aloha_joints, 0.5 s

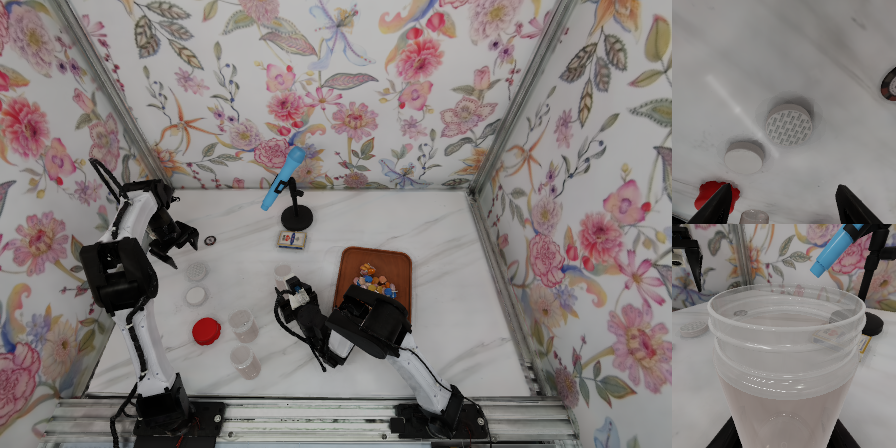R joints 58 130 46 78 25 5, 323 82 57, 83 54 -9, 54 -84 -2, 54. L joints 13 128 115 -83 5 -46, 401 385 97, -7 -10 -99, 86 -50 -1, 74. Camera -130 -66 898, 63 1 -78, 1 -100 -1
[0.229, 2.227, 2.005, -1.450, 0.092, -0.810, 0.79, 1.006, 2.272, 0.805, 1.355, 0.429, 0.080, 0.58]

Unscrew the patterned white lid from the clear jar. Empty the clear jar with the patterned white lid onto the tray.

[0.229, 2.227, 2.005, -1.450, 0.092, -0.810, 0.80, 1.027, 2.365, 0.829, 1.463, 0.504, 0.037, 0.46]
